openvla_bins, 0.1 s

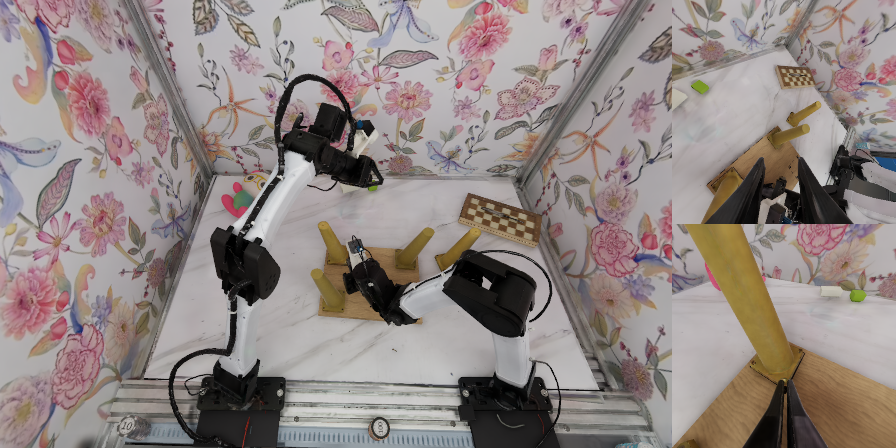R 41 109 928, -37 -40 84, 91 -33 24, 5. L 92 -109 788, 74 19 64, 61 21 -76, 34. Camera 858, -1 -61 -79

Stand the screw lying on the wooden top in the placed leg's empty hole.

128 128 127 127 128 128 0 128 129 128 127 128 128 91
